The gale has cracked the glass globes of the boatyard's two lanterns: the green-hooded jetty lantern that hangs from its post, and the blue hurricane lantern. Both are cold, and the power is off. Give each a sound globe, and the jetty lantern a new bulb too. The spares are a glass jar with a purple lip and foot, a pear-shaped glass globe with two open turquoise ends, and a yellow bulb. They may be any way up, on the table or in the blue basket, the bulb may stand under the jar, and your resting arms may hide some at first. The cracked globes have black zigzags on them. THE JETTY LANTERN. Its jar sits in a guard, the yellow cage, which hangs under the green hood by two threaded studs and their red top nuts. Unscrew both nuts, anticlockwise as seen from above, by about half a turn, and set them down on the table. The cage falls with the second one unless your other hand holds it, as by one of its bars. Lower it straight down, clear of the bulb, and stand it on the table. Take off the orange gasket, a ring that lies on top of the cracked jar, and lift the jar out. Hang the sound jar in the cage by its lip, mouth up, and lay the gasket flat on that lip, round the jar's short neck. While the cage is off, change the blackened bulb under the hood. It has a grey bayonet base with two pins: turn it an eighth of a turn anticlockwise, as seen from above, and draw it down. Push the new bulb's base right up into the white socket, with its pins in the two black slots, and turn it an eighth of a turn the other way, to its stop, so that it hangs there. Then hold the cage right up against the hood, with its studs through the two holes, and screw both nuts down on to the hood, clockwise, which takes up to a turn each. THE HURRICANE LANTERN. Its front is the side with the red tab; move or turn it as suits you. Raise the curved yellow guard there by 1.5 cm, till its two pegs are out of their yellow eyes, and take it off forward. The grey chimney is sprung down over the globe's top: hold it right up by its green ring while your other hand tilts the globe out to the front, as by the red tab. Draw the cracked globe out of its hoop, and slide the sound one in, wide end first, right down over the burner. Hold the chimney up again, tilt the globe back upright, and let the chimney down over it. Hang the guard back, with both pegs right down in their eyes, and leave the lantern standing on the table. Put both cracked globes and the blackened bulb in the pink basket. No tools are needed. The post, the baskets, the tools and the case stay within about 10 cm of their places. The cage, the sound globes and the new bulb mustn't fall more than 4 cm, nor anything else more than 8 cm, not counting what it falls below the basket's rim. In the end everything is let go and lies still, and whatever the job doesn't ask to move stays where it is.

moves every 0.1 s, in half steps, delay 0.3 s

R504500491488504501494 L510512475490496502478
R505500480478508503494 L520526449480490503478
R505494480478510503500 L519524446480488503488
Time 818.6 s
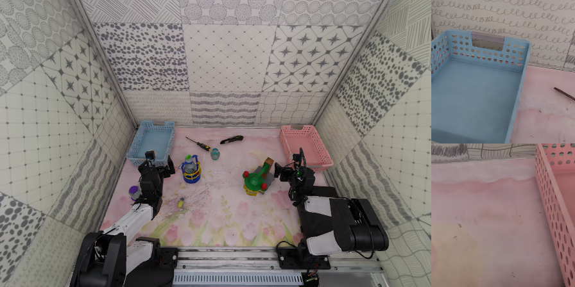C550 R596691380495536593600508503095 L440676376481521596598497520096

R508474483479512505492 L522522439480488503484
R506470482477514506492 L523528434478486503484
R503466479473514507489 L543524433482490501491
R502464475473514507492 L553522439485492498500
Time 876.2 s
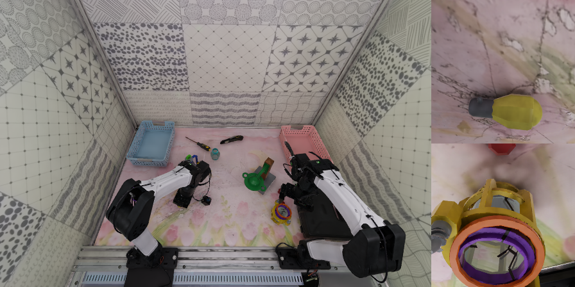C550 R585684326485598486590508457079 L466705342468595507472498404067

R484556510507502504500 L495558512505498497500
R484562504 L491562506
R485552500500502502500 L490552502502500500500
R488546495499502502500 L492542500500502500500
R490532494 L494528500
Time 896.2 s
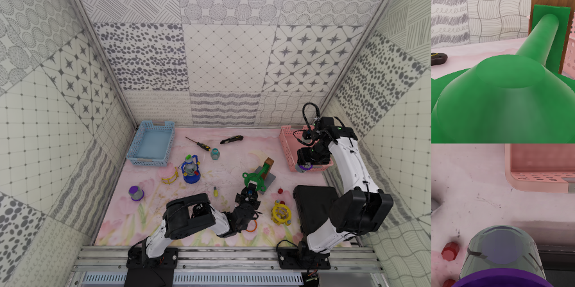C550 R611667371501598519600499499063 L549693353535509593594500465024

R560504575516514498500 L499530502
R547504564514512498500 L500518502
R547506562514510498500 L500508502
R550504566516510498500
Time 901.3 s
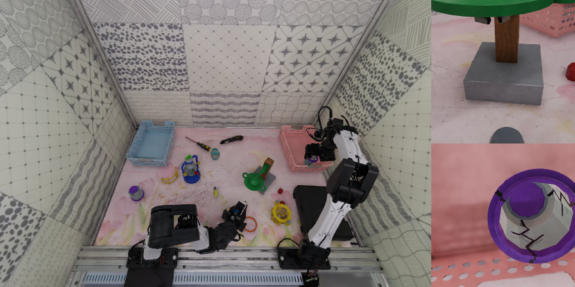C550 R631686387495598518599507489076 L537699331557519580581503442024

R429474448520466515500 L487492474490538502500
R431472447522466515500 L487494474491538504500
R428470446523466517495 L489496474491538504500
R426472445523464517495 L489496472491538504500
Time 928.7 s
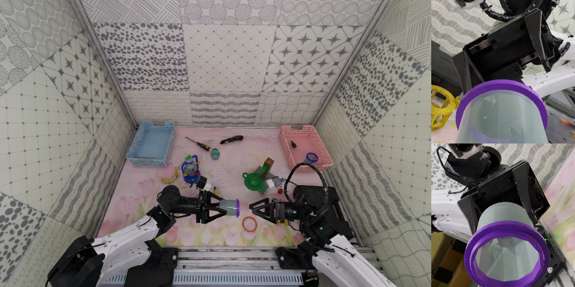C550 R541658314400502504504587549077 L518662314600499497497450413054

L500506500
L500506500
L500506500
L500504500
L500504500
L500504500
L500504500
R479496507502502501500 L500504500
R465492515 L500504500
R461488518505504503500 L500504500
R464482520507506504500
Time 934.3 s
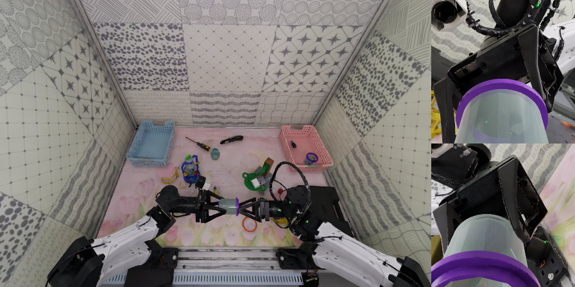C550 R529661315400505501505588547080 L517661314600498497496451413054

R491476506508502506500 L504508499
R489480507505500505500 L504508499
R487484507 L504508499
R489484507 L504510499
R489486507 L504510499495500505500
R491486506 L506512499495502505500
R491488506 L506512499495502505500
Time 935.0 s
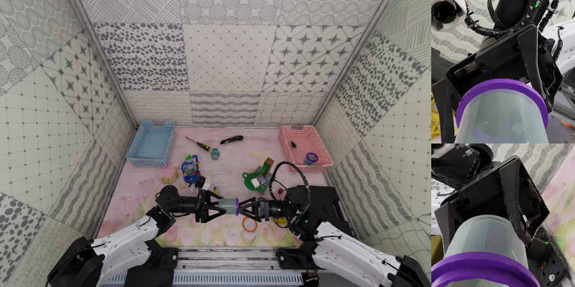C550 R529660315400504501504588548080 L517661314600497497496452412054

R491488506500502502495 L506512499495500505500
R491488506500502502495 L506512499495500505500
R493490506500502500490 L506512499495500505500
R494492508500504500490 L506510499
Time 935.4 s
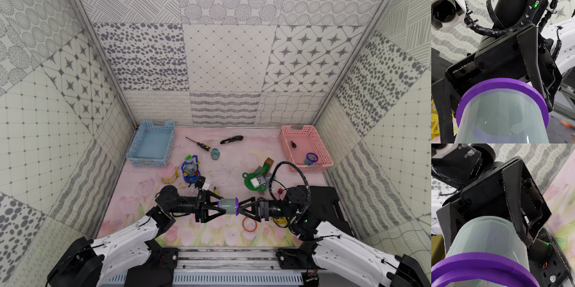C550 R529660315400503500503587548078 L517661314600497497496452412054

R494494508500504500490 L506508499
R494496510500504498490 L506508499
R494496510500506498490 L506506499
R494498510498506499490 L505504497
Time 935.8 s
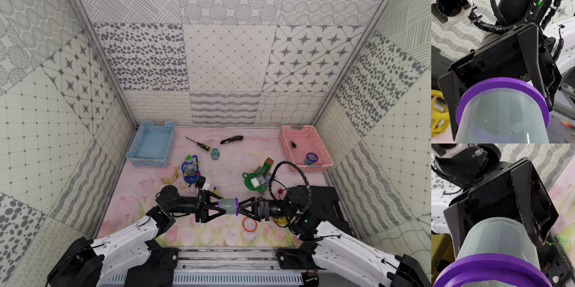C550 R529659315400502499502587549064 L517662314600498497497451413054

R494498510498506499490 L505504497
R494498510500506498490 L506504499
R494498510500506498495 L506504499
R494498510500506498495 L506504499
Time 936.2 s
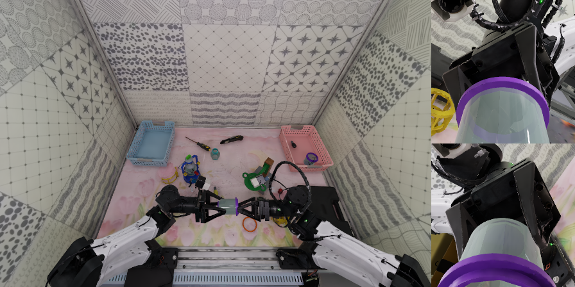C550 R528659315400502499502587549058 L517662314600499497497451413054

R494498510500506498495 L506504499
R494498510500506498505 L506504499
R494498510 L506504499
R494498510 L506504499
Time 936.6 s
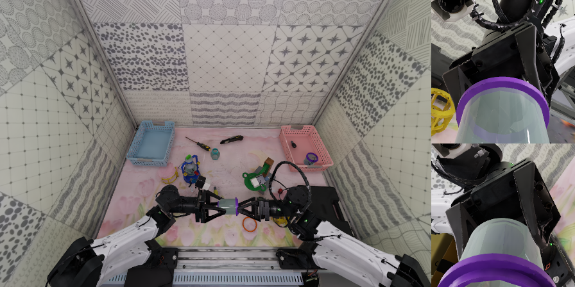C550 R528659315400502499502587549058 L517662314600499497497451413054

R494498510 L506504499
R494498510 L506504499
R494498510 L506504499
R494498510 L506504499
R494498510 L506504499
R494498510 L506504499
R494498510 L506504499
R494498510 L506504499
R494498510 L506504499
R494498510 L506504499
R494498510 L506504499
R501500506497504497532 L506504499
R507500504497502497532 L506504499
R513498501497500497520 L506506500
R510494499 L503502503
R516486500502502501500 L499494504
R523478500507502504500 L499490502
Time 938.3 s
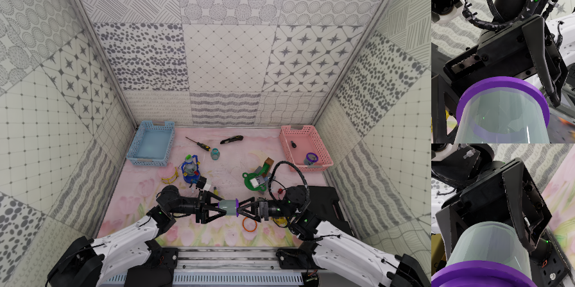C550 R529661315400505500505589546089 L518663313600500496497449414054

R519480501507502504500 L498490500505500497500
R512486499 L498490500505500497500
R505496497 L498490500
R505496497 L500490500
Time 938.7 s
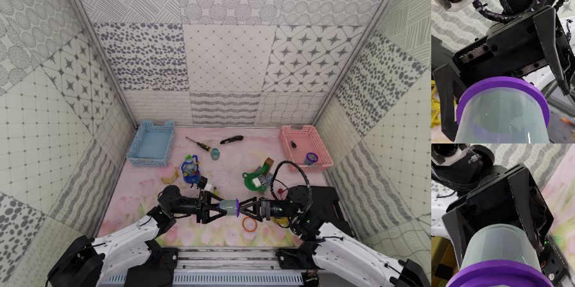C550 R531659316400504503505588547090 L518664314600501497498448414054

R505496497 L500490498
R505496497 L500490500
R503494497 L498490500
R503494497 L500490500
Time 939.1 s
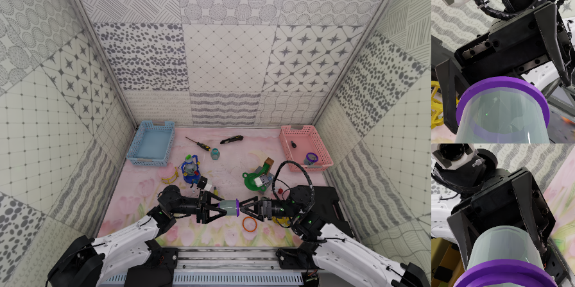C550 R531659316400504503505588547090 L518664314600501497498449414054

R502494500 L500492500
L500494500
hold
hold
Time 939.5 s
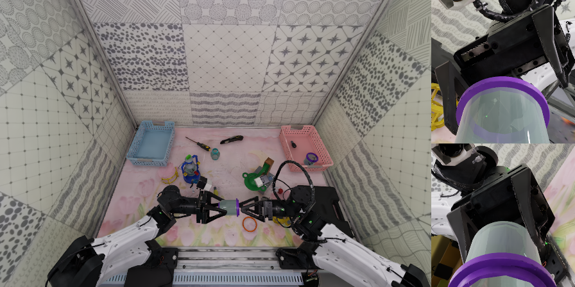C550 R532659315400504502504588548090 L518663314600500497497450413054

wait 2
R492504502497500495500
R486508503496500491500
R486510503496502491500
R484512504496500491500
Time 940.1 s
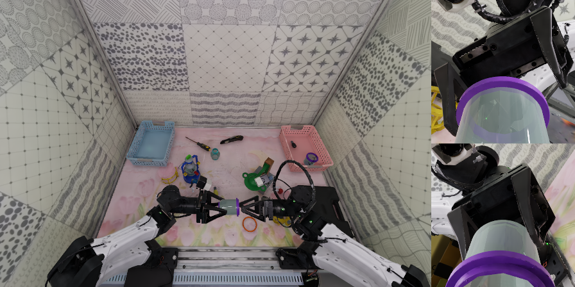C550 R532658315400504502504587548090 L518662314600500497497450413054

R484516502495500489500
R486510503498500490500
R484504500500498494500
R481502499502498493500
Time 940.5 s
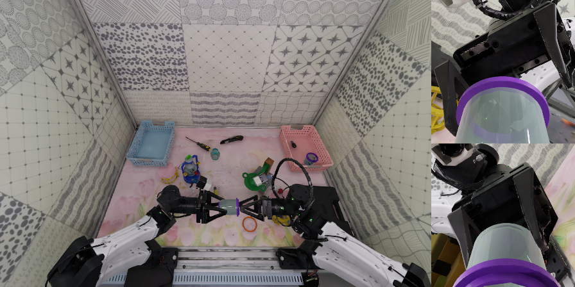C550 R530657316400507500506588548090 L518662314600500497497450413054

R483500498
R490502501
R495506503
R497510503
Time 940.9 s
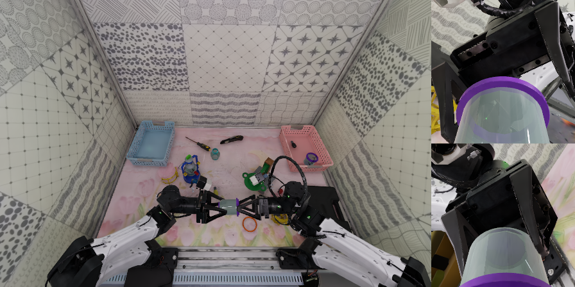C550 R528657315401510498508587548090 L518662314600500497497450413054

R496508501500502498495
R496508501500500498495
R496508501498500499490
R496506501498500499490
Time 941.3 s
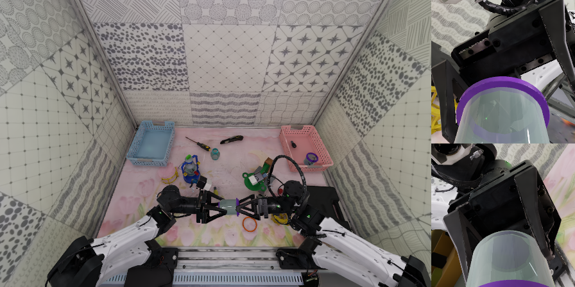C550 R528657316401510498508587549088 L518662314600500497497450413054

R498502500500500500490
R500500500500500500490
R500500500500500500490
R500500500500500500490
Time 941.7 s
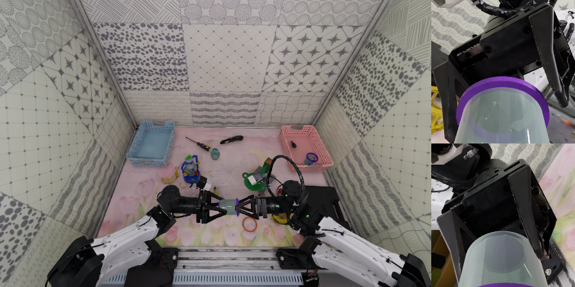C550 R527658316401511498509587548074 L518662314600500497497450413054

R500500500500500500490
R500498500500500500490
R500498500500500500495
R500498500500500500495
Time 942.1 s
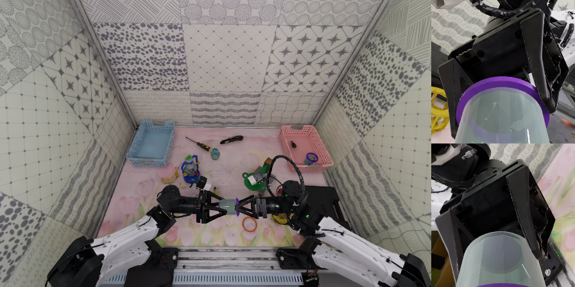C550 R527658316401512499510587548063 L518662314600499497497451413054

R500498500500500500495
R500498500500500500505
hold
hold
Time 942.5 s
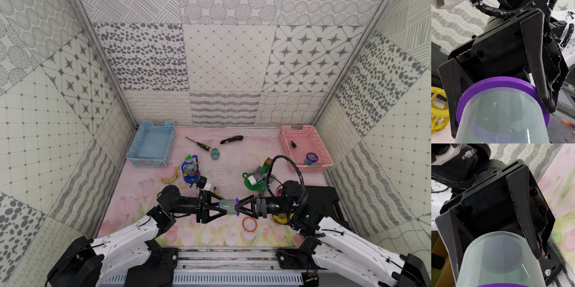C550 R527658316401512499510587548063 L518662314600499497497451413054

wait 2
L500502500498502500517
L500504500498500500517
L500504500498502500512
R500494500 L500504500
R500494500
R500494500
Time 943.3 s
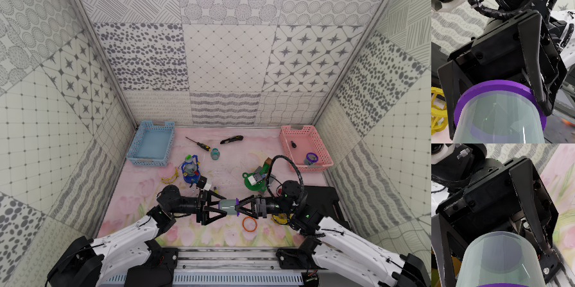C550 R527659316401513499511588547063 L518662314600499497497451413070

R500494500
R500494500
R500494500 L471508501497500503500
R500494500 L443516502491500506500
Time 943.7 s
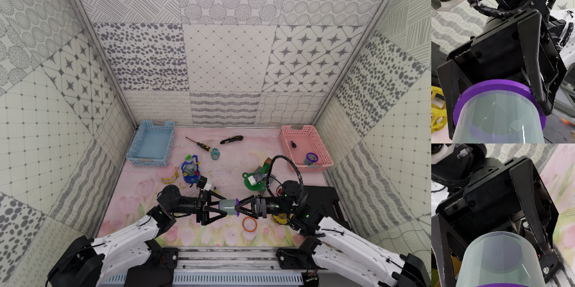C550 R527659316401513499511588547063 L518662314600500496497450413070

R500494500 L425522498487502507500
R524504496497498497500 L439540497481500515500
R549512492490496492500 L461554502475496523500
R558516491490498484500 L483562506472492528500
